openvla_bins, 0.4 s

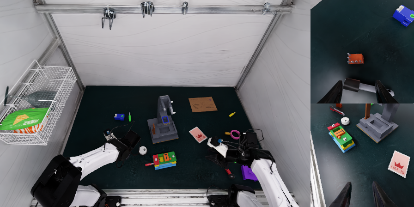R 260 243 783, -69 14 71, 46 -68 58, 35. L -216 236 861, -44 11 89, 78 -45 44, 58. Camera 877, 1 -64 -77

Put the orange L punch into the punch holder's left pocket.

128 128 128 128 128 128 98 121 129 135 133 123 123 160
